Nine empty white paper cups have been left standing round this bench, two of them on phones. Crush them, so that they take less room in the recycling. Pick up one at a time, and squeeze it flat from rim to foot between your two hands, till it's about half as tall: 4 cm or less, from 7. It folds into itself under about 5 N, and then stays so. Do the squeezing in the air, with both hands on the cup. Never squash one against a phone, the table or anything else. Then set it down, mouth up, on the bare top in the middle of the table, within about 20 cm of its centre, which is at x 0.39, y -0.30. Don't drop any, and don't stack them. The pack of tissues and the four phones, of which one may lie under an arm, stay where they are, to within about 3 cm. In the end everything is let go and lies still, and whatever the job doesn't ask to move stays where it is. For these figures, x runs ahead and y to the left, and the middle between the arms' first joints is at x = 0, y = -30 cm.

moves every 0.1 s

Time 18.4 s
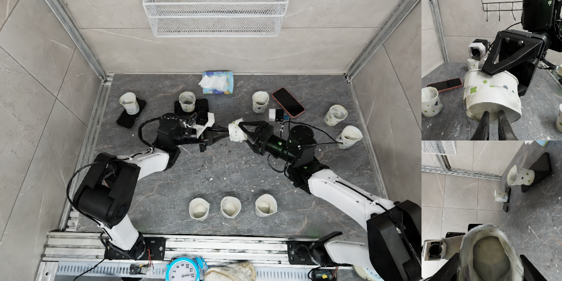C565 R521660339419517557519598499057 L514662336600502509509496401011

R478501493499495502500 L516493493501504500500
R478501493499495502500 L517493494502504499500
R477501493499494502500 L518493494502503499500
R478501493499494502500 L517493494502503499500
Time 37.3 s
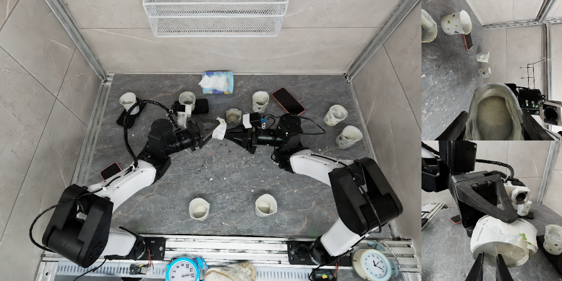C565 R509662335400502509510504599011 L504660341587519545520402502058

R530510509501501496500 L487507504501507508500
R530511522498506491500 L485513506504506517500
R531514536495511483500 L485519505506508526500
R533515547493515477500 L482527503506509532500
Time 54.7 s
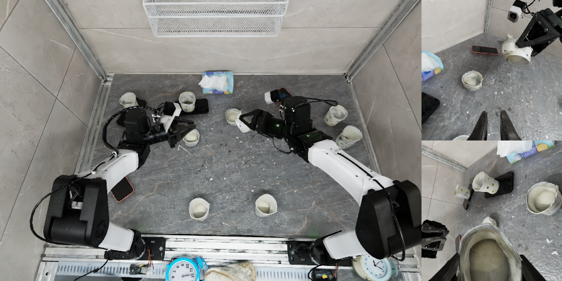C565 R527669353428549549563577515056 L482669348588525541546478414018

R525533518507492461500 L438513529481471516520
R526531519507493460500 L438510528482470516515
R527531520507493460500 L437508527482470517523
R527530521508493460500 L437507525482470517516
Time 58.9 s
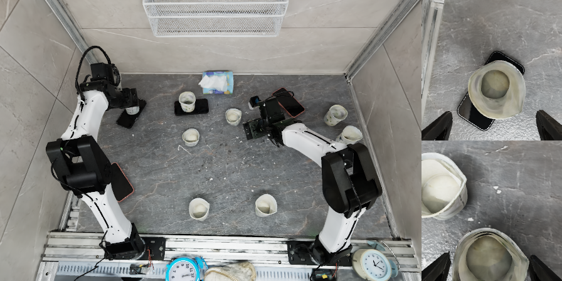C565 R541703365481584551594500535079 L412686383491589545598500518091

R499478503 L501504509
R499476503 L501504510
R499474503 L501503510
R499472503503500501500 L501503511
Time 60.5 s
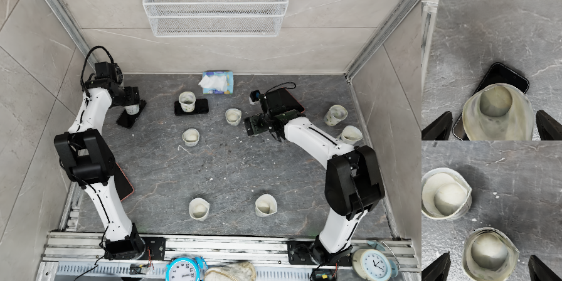C565 R541696366481585549594500535079 L411692390491589545598500518090

R499464502505500502500 L502500506502501501495
R499464502505500502500 L502499505
R499464502505500502500 L502499505502501500490
R499464502504500502500 L501499505502501501490
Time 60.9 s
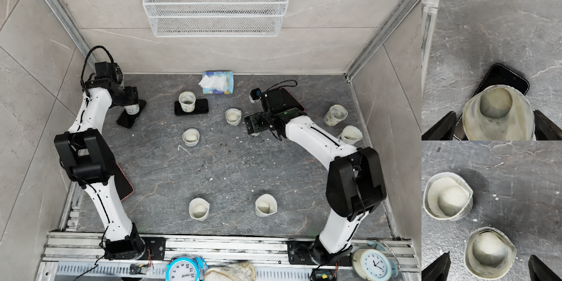C565 R541693366481585549594500535079 L411691390491589546598501518080

R500465502504500502500 L501500504502500500494
R500468502504500502500 L501498503501500500475
R500471501504499502500 L500497501501500500475
R500473500504500502500 L501498500500500500486
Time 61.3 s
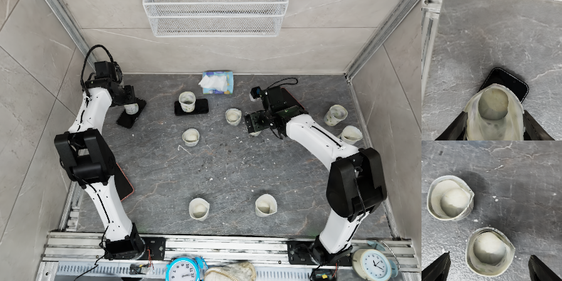C565 R541691366481585549594500535079 L410691391491588547598500518057

R500473501504500502500 L501499499500500500495
R500473502505500502500
R499473502505499502500
R499475502505500502500 L500499499500500500506
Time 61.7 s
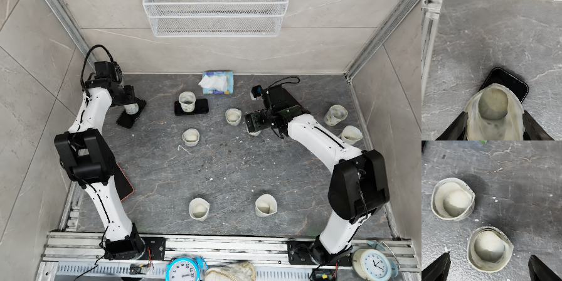C565 R541687366481584551594500535079 L410691391491588547598500518057

R499483502503500501500
R500495500
R500504499
R501507498
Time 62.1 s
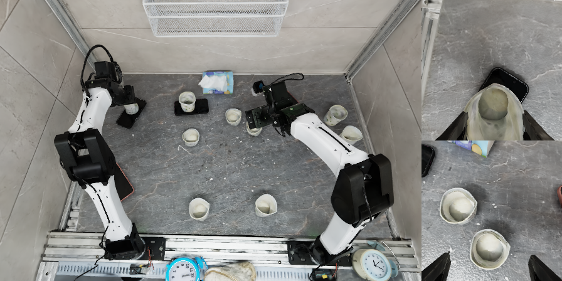C565 R541683366480582553594500535079 L410691391491588547598500518057

R500506499
R500506500
R500505500
R500505500
R500505500
R500505500
R500505500
R500505500
R500504500
R500504500
R500504500
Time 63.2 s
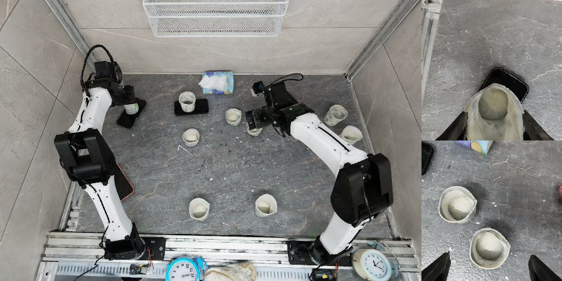C565 R541684366480583553594500535079 L410691391491588547598500518057

R500502500
hold
hold
hold
R499487498501498502489 L501490499500500498500
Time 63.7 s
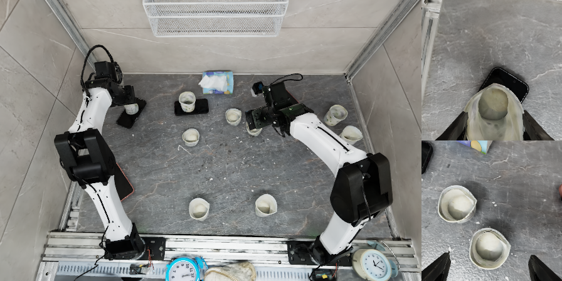C565 R541684366480583552594500535077 L410691391491588547598500518057

R497474497502496503489 L502481499500501496500
R491466489506490508482 L512465493500502489500
R486457483510484513488 L523450489501503482500
R481457477514479518482 L542450476502504474500
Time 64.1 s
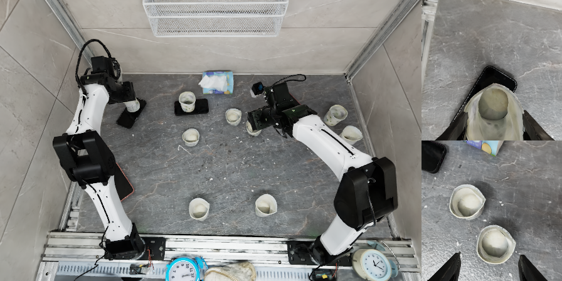C565 R538681363472581552591504542055 L414684390499588547598492516057

R479461475517475521488 L557451464502505468500
R476468477518473523482 L569460456502505464500
R475471479519472524488 L577470455501506462500
R474468480520472525482 L582480457501507461500
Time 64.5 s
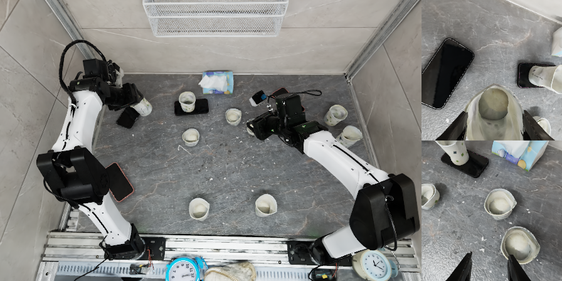C565 R533678354447568551578515561032 L431673375526584547592463515057

R473464479522471525487 L585482462503508461500
R473460478523471526481 L584478464504507461500
R474459476523471526488 L581472467506506460500
R475459474523471526494 L580468468507506460500
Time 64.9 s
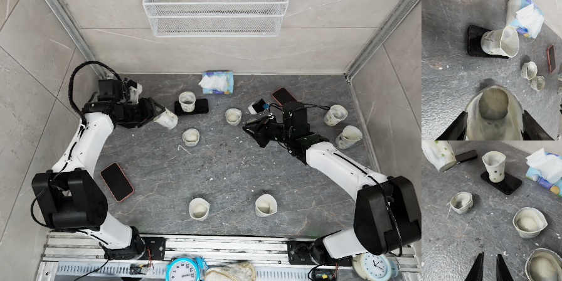C565 R526675348423548543557520580011 L455671360555571544575435512057

R476459472523471526500 L579467468507506460500
R477461470523471525500 L578466469507507460500
R479465469522471525500 L576464469507507460500
R482473471519473522500 L569463473508506463500
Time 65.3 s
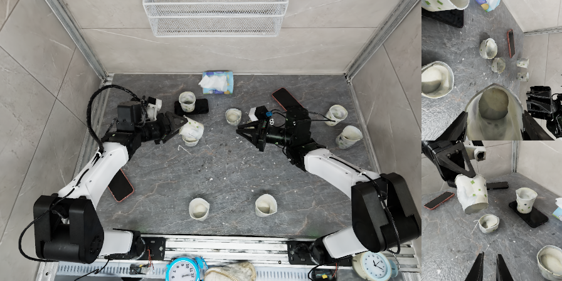C565 R519668342407522529532513594011 L478668346577548543549413510057

R485479471516475520500 L562462476508505467500
R489480474513479517500 L549462484508504472500
R492481476512483514500 L540463488508503476500
R495484480508487510500 L524467495508502483500
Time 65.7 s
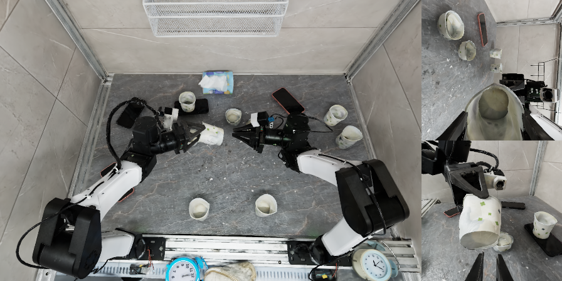C565 R515664338401504514514505599011 L493664338587527541526404507057

R498489484505491506500 L512474499507501489500
R500493488503495503500 L504480503506500493500
R501498491501497501500 L502486503505501496500
R501501492 L501491502504501498500
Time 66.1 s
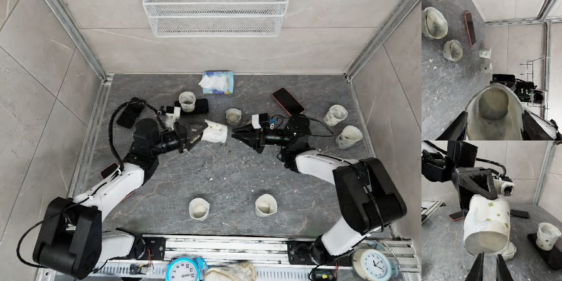C565 R515662336401500510510501599011 L495660339588520542520402504057

R501501493 L501493501503501499500
R501501494 L501494501
R501499497 L501496500
R500498498 L501496500
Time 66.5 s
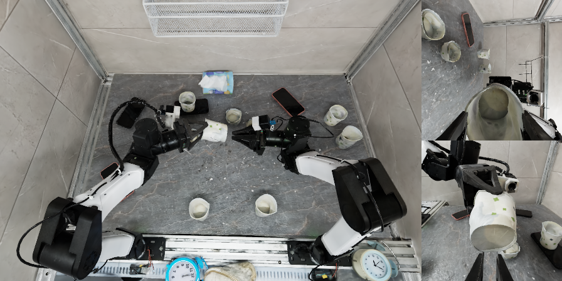C565 R515663334400501508508502600011 L495659339589519542519402503057

R500497499 L502497500
R500498500 L501497500
R500498500 L501498500
R500498500 L501498501
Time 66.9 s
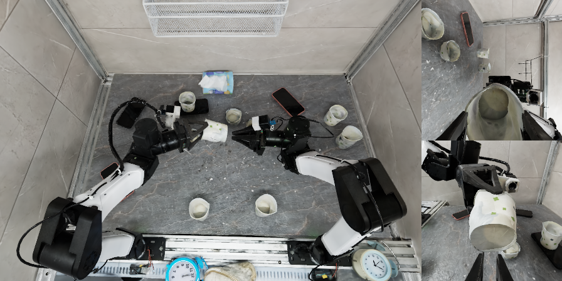C565 R515663334400501508508502600011 L495659339589519542519402503057

R500498500 L501498501
R500498500 L500498501
R500498500 L500498501
R500498500
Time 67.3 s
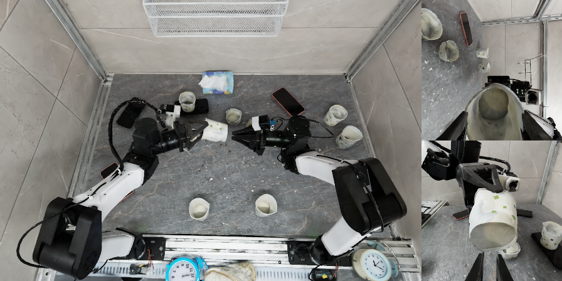C565 R515663334400501508508502600011 L495658339589518542519402502057

R500498500
hold
hold
hold
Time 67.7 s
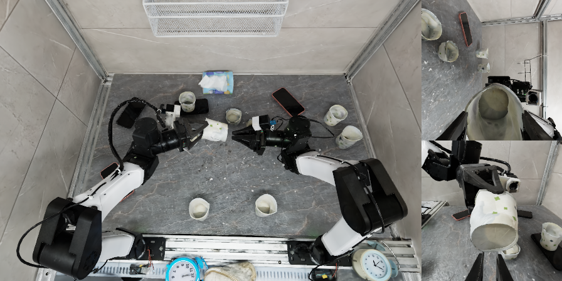C565 R515662334400500508508501600011 L495658339589518542519402502057

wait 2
R498502502 L502502500
R496503505 L504502500
R493502505 L507503500
R490501505 L510503500
R489500507 L511505501
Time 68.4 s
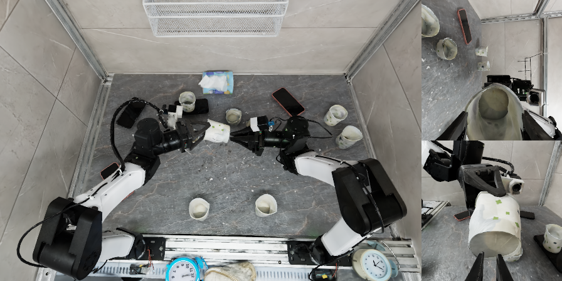C565 R513662333400500506506501600011 L497658338590518540519402501057

R488499510 L510506502
R489500512 L510507504
R487500510 L512508502
R484500508 L515509500
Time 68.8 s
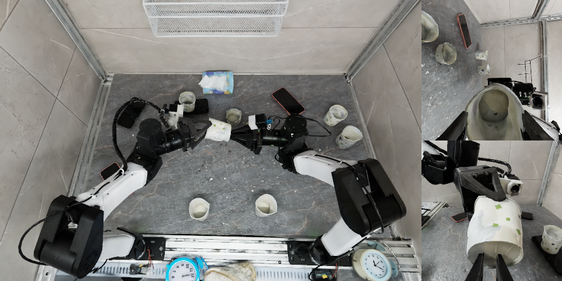C565 R512661335400501508508502600011 L498658339588517544519402500057

R481500507 L518510496
R479499506 L520510495497502499500
R479499505 L520510494497503499500
R480499505 L520510494497503499500
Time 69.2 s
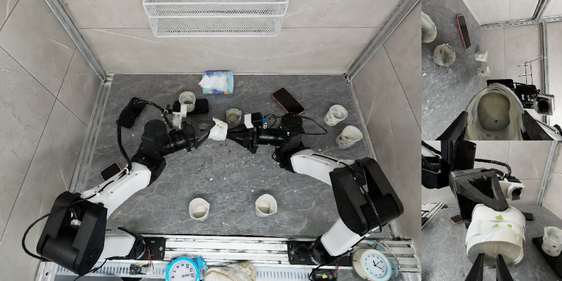C565 R509661335400501509509502600011 L501658340588517545519402500057

R480499505 L520509493497503500500
R482499505 L518509493497503500500
R482499505 L517509493497503500500
R482499505 L518510493496503500500
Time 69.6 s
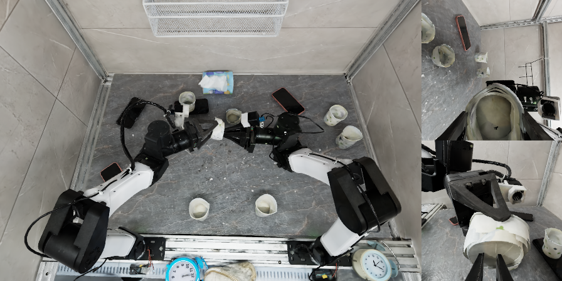C565 R507661336400501509510503600011 L502659340587517546519402500057

R482499503 L519510492496504500500
R483498502 L519509490496505500500
R483498500502497501500 L519509487496507499500
R484498499502496501500 L519508485496508499500
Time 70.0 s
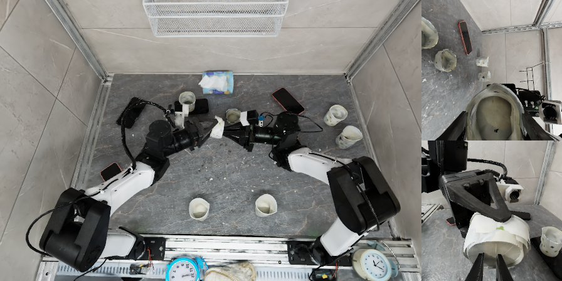C565 R507661337401502512512503599011 L502659342585518549520402500057

R484498499502496501500 L519508485496508499500
R484498498502496501500 L519508484496509499500
R484498498502496501500 L519508484496509499500
R484498498502496501500 L519508484496509499500
R484498498502496501500 L519508484496509499500
R496500498502496501500 L513506488496509499500
R508502497502496501500 L506503492496509499500
R519503497502496501500 L500501496496509499500
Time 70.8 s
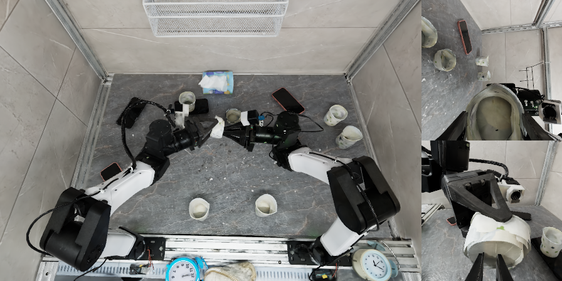C565 R507661337400501510510503599011 L503658341586517547520402500057

R528506497502497501500 L493499500497508499500
R537508499498503499500 L492508508499507508500
R543506503495510497500 L493519515502506518500
R552504504492517494500 L498529518504508527500
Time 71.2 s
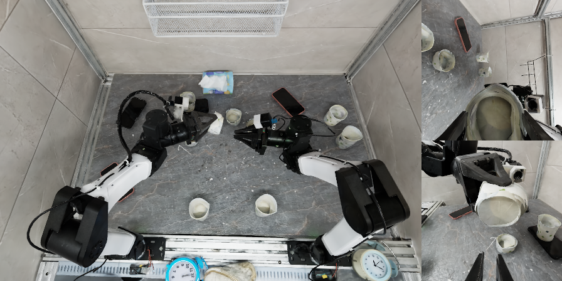C565 R519663336401503514515507599011 L502656345588521542526404494057

R558507506489522492500 L498539518505509533500
R564515509485526489500 L496547517504509537500
R566523511481529488500 L493552516504508540500
R565528510478530487505 L491554515504507541500
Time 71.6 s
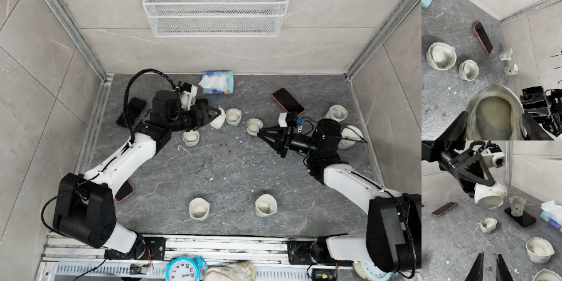C565 R539662337409513539541515590012 L503661353582543538553417480057

R564531508477530487505 L490553514504507542500
R563532507476530486517 L491552513504508543500
R564533506475530486514 L490551513505508543500
R564532504475531486521 L488550513505508543500
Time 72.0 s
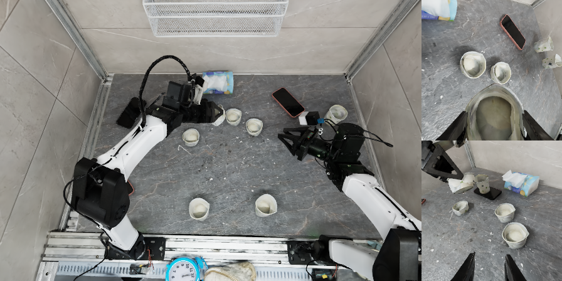C565 R558668338428533561569526568032 L503671360565566538576444467057

R565528505476531487514 L486551514505507543500
R565521506478530486521 L485558513505507543500
R566516507480530486514 L485565512506507542500
R567515506480530486521 L484571507504505536500
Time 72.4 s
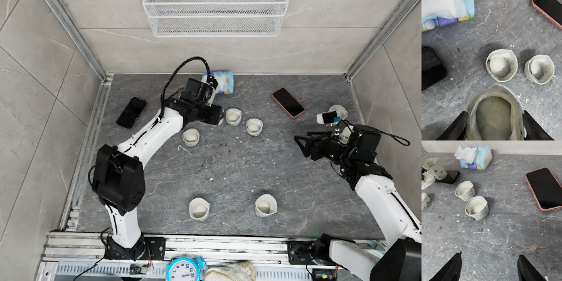C565 R577674339453554570588529537059 L503684366542581540587477456057

R567515504480531486514 L484571504503504531500
R569516504479531487521 L485558502503502522500
R571517504478532487514 L487548501503500516500
R575521504477533488516 L490534499501499511500
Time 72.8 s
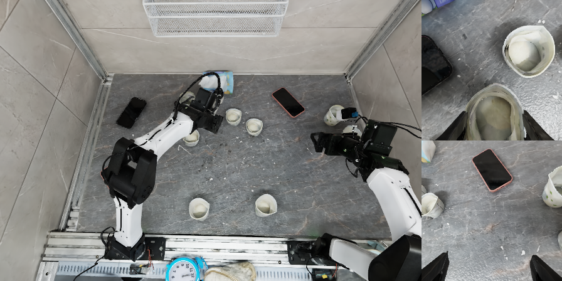C565 R597677341482571569598520504084 L501698366528586542587495451057

R576522502478533488509 L493524500500499508500
R573520501480531489505 L494519498499499506500
R569518500481528489500 L494517497499498505500
R558514500484524491500 L494517496498498504500
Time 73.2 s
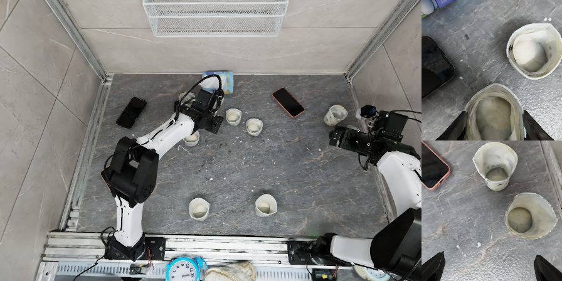C565 R617682341509583555596508473090 L501699367526586543587498451057

R550512499487520492500 L494518496498498504500
R533509498491513495500 L495518494497498504500
R521506498494508497500 L496515494497499503500
R513504499496505499500 L498508496
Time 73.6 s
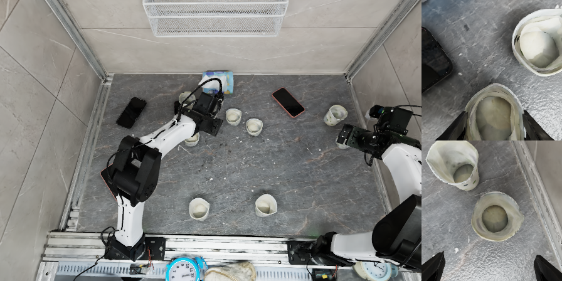C565 R625683340518586547592502462090 L499703366523588542587500451057

R509503501497503499500 L499501498
R509502502498503499500
R509502503498502499500
R507502502
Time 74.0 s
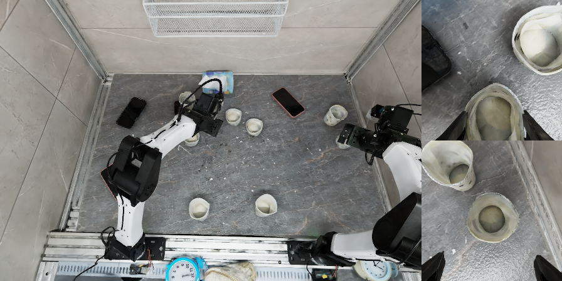C565 R627684341520587546592500460090 L499703366523588542587501451057

R504502501
hold
hold
hold
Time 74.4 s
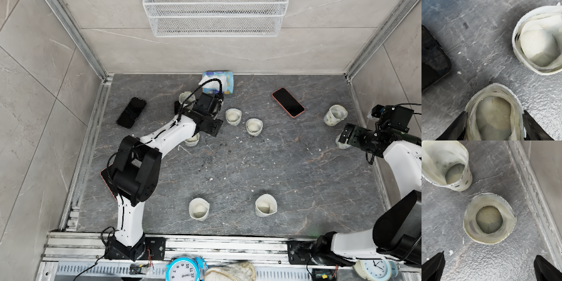C565 R627684341520587545591500459090 L499703366523588542587500451057

hold
R501502503 L499499500500500500524
R501504505 L499499500500500500524
R501505506 L499499500500500500515
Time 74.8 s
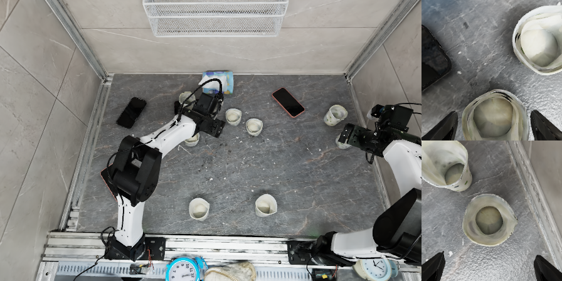C565 R627685341520588544591500459090 L499703366523588542587500452079

R502505507
R502503508 L499498500
R503502510 L499497500
R503502511 L499494500
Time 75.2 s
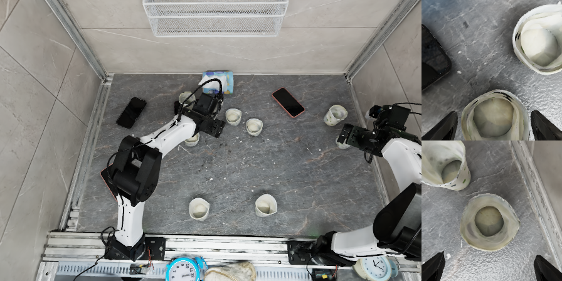C565 R628687342519588543591500459090 L499704366523588542587500452080

R504502511503500499500 L500491500
R503502511503500499500 L500489500
R503502511503500499500 L501485502
R504502512503500499500 L501481503
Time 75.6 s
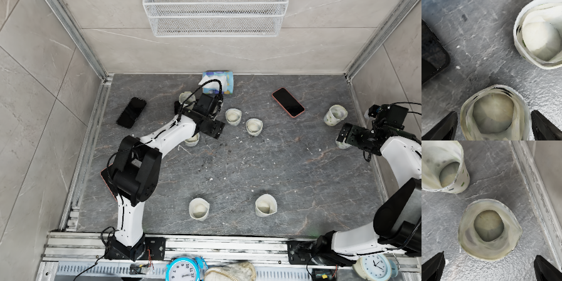C565 R629689344519588543591500459090 L498704365522589540587500452080

R504501511503500499500 L502478505
R504502511503500499500 L503474506503500498500
R503502511503500499500 L504471508504500498500
R503502511 L504470508505500498500
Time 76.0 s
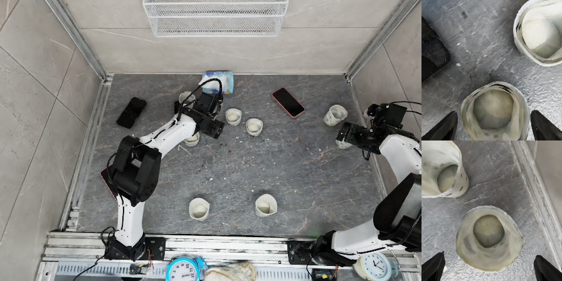C565 R629691345519588543591500459090 L498703364521590538587500452080

R503502511 L503470507505500498500
R504502511 L503469507505500498500
R504502511 L504469507505500497500
R503502511 L505468508505500497500
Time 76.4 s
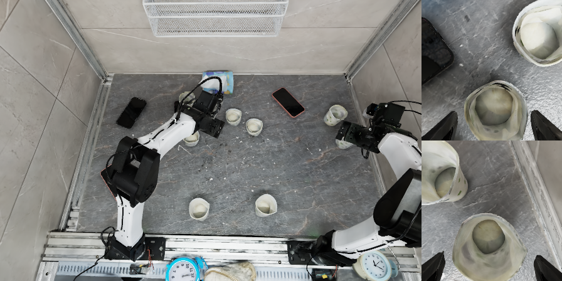C565 R630693347519588543591500459090 L498701364520590539588501452080

R503502511 L504468507505500497500
R503502510 L504468507504500497500
R503501509 L504468506504500497500
R502501509 L504468506504500497500
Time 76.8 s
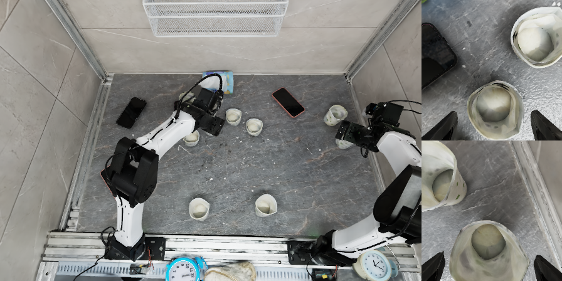C565 R631694349519588543591500459090 L498698365521590539588501452080

R502500508 L504469506504500497500
R502499507503500499495 L503469506504500497500
R502498506502500499495 L504468506505500497500
R501498506 L503469505505500497500
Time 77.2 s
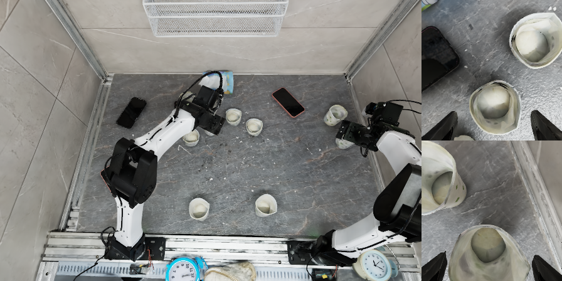C565 R631694349520588543591500459086 L498696365520590539588501452080

R501498505502500500490 L503468505505500497500
R500499504502500500490 L504468506504500497500
R500500503502500500494 L504468507505500497500
R499498503501500500475 L504471506504500497500
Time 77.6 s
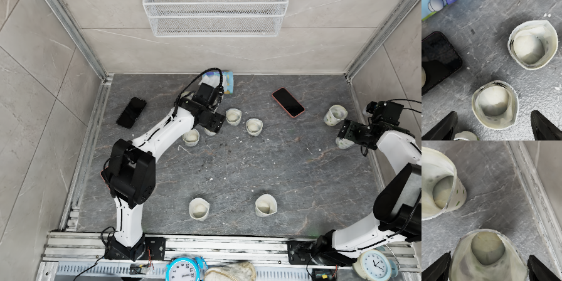C565 R632694350520587544591500459071 L499693365521590539588501452080

R500497501501500500475 L503477504504500498500
R499498500500500500486 L503478504504500498500
R500499499500500500495 L503479505504500498500
R499498499500500500495 L503478505504500497500
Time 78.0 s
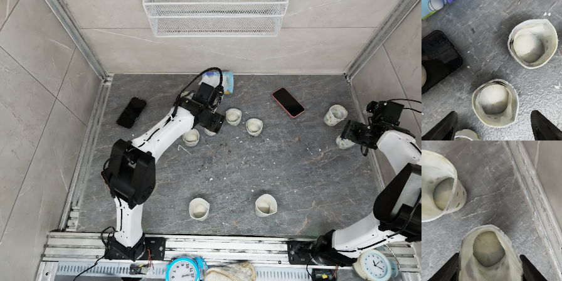C565 R632693351520587545591500459057 L498692365520590539588501452080

R500499499500500500495 L504478506504500497500
R500498499500500500505 L504480505504500497500
L503485504503500498500
L501493501
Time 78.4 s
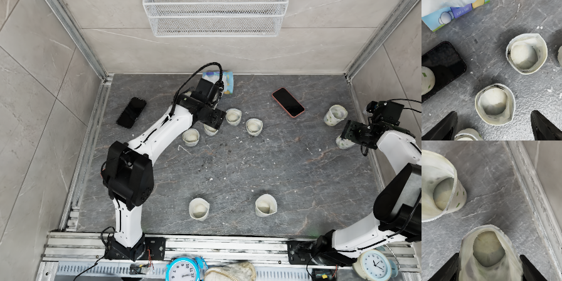C565 R632693351520587545591500459057 L499686367522588542588501452080

hold
L500504499
L500504499
L500503499
L500503499
L500503499
L500503499
L500503499
L500503499
L500503499
L500503500
L500503500
L500503500
L500503500
L500503500
L500503500
L500503500
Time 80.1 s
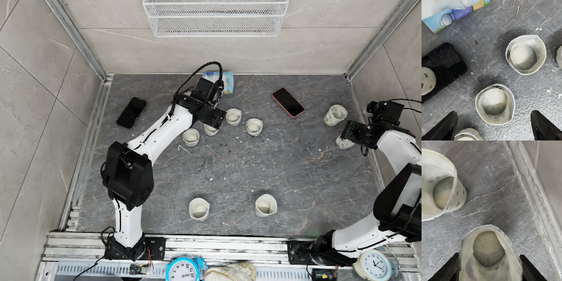C565 R632693350520587544591500459057 L499686367523588542588501452080

L500503500
L500503500
L500503500
R499489501501499502500 L500490498501501499489
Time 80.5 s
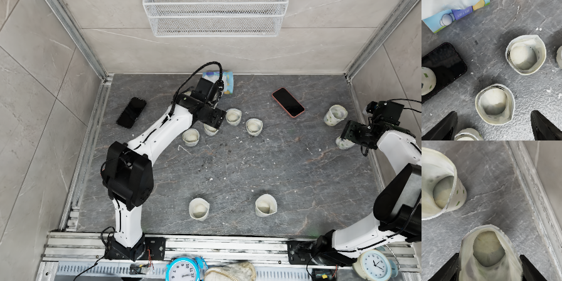C565 R632693350520588544591500459057 L499686367523588542588501452078

R497479501501498505500 L501477496502503498489
R484463500503496512500 L503467489505508492482
R472452498504494518500 L505457483509514486488
R447455491504492526500 L508455478514519480482
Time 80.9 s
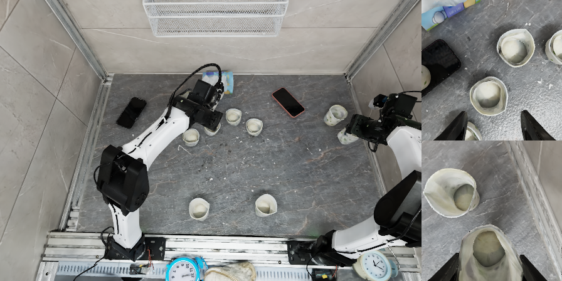C565 R628681351511587548592509462057 L500683361530586541584496446056

R427464487503491532500 L511458480518522476487
R412479482501490536500 L513465484520523475481
R403487483501489538500 L516469486521524474488
R400492483501488539500 L518467487522525473482
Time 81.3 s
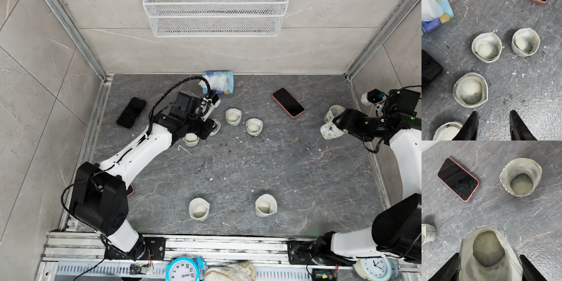C565 R606670348482582554588538472057 L500679352554574540571485432033

R401495481500489540500 L519463486523526472488
R404492483501489540500 L518458485525526471482
R406488487503490540500 L518456483525527471488
R407483490505490539500 L517456480526527471493
